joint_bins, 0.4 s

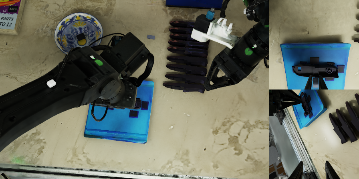R joints 15 104 83 -81 -38 -36, 255 -130 138, -34 56 -76, 59 -50 -63, 39. L joints -45 97 66 -50 -3 -37, 242 74 66, 13 -8 -99, -15 -99 6, 9. Camera 3 2 860, 31 4 -95, 1 -100 -4

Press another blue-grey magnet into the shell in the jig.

128 128 128 128 128 128 104 128 132 125 135 128 129 0
